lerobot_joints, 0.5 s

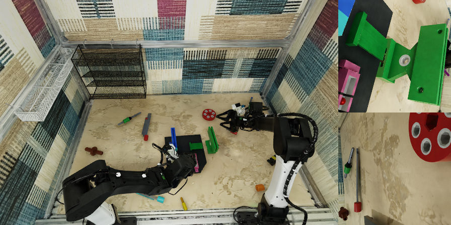R joints -6 117 68 -1 -56 36, 468 -221 80, 46 78 -43, -7 -45 -89, 68. L joints -65 87 39 16 -26 -90, 238 -33 121, 72 -50 -48, 23 -48 84, 23. Camera -147 70 872, 65 -2 -76, -4 -100 -1
{"right_j1.pos": -6.0, "right_j2.pos": 116.6, "right_j3.pos": 68.0, "right_j4.pos": -0.9, "right_j5.pos": -56.2, "right_j6.pos": 35.7, "right_grip.pos": 72, "left_j1.pos": -65.4, "left_j2.pos": 86.9, "left_j3.pos": 38.9, "left_j4.pos": 16.2, "left_j5.pos": -26.4, "left_j6.pos": -90.1, "left_grip.pos": 24}

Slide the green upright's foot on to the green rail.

{"right_j1.pos": 5.3, "right_j2.pos": 106.8, "right_j3.pos": 81.3, "right_j4.pos": -36.8, "right_j5.pos": -23.3, "right_j6.pos": 25.7, "right_grip.pos": 73, "left_j1.pos": -65.4, "left_j2.pos": 86.9, "left_j3.pos": 38.9, "left_j4.pos": 16.2, "left_j5.pos": -26.4, "left_j6.pos": -90.1, "left_grip.pos": 24}
